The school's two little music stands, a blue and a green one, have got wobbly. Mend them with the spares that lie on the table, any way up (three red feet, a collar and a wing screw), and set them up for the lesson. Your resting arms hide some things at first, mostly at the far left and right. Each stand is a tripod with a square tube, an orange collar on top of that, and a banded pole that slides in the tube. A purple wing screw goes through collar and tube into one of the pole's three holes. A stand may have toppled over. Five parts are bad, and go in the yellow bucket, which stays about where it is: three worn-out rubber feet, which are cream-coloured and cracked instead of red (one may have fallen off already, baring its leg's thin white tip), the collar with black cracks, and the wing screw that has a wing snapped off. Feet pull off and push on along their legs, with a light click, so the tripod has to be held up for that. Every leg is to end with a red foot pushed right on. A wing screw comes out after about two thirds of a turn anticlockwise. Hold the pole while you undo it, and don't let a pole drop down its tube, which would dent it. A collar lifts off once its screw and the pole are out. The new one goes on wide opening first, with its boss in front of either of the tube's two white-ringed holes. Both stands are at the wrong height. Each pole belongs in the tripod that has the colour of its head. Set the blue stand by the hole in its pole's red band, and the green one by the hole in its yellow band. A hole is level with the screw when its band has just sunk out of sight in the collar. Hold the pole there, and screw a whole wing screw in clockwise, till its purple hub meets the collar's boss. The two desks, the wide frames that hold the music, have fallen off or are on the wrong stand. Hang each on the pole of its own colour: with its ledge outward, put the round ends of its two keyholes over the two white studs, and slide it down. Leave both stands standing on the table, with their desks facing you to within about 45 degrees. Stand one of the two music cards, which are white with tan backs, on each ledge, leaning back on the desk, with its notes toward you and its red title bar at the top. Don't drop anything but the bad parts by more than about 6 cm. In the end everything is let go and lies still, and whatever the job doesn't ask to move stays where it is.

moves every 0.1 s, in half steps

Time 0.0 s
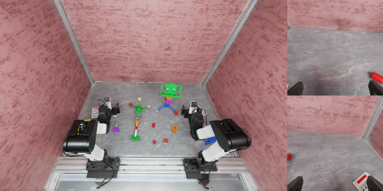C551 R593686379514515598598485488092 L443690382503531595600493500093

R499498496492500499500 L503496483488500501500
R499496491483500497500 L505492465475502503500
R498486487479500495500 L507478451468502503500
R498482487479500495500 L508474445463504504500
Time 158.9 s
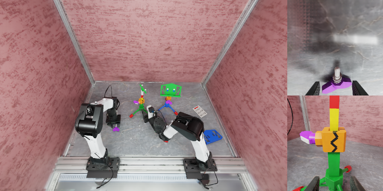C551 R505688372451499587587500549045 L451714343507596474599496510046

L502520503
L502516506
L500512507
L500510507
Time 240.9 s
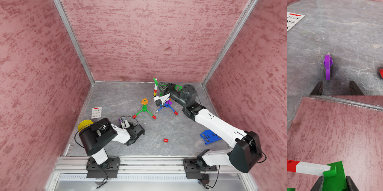C551 R524629377429504570485402490032 L466709350461546580589496546038

L473502492504492512500
L474502491502492513500
L475502493502494513500
L478502493501496512500
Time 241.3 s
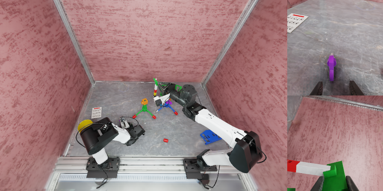C551 R524629377429504570485402490032 L465710349458544579588498548038

L485500496501496509500
L490500497
L496500498
hold
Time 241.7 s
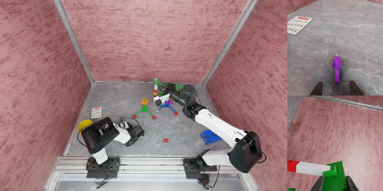C551 R524629377429504570485402490032 L463710349455543579587501549038

hold
hold
hold
hold
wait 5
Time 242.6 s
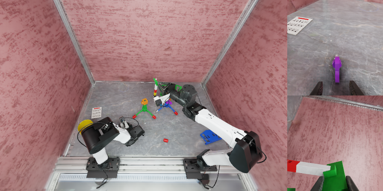C551 R524629377429504570485402490032 L463709349455542579587501549038

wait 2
L500502500499502498491
L500502500499502498491
L500502500499502498495
hold
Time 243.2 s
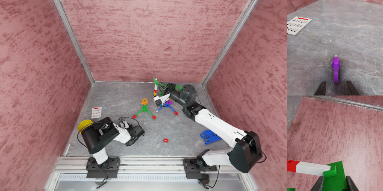C551 R524629377429504570485402490032 L463709349455542579587500549030

hold
hold
L497506510500500497500
L496508525503500493500
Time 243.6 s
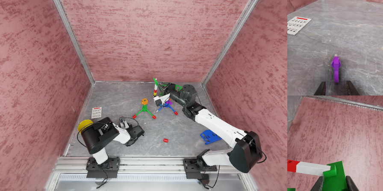C551 R524629377429504570485402490032 L463710349456543579587500549030

L497508524503500493500
L496512525
L496514522
L492518523
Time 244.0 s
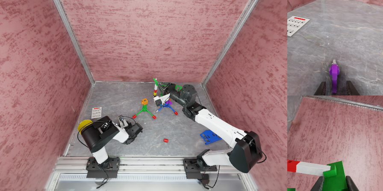C551 R524629377429504570485402490032 L461710353457543579587497549030

L496514515
L496514512
L495514511497502502500
L488518511495500503500
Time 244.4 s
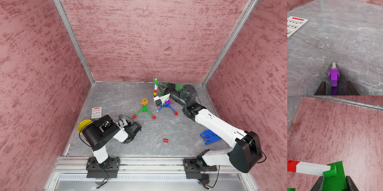C551 R524629377429504570485402490032 L461711355457543579587498549030

L486518512493500505500
L490516510495500503500
L495514506
L498512504
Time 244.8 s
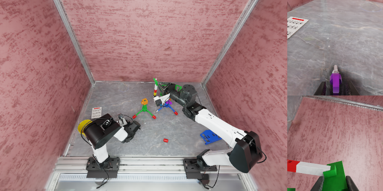C551 R524629377429504570485402490032 L459712356456543579587500549030

L498510501
L497510500
L497510500
L497510500
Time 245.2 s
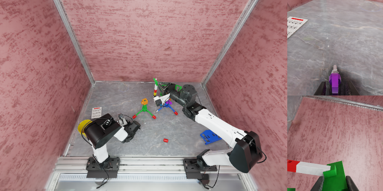C551 R524629377429504570485402490032 L459713356456543579587500549030

L497510500
L497506500
hold
hold
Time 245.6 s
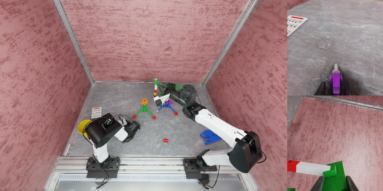C551 R524629377429504570485402490032 L459714356456544578587501549030

hold
L500500500500500500470
L500500500500500500470
L500500500500500500489
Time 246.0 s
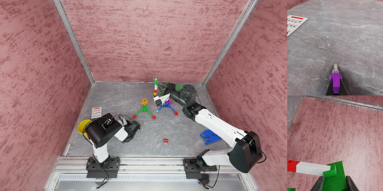C551 R524629377429504570485402490032 L459714356456544578587500549007

L500500500500500500494
L500500500500500500494
L498500501500500500494
hold
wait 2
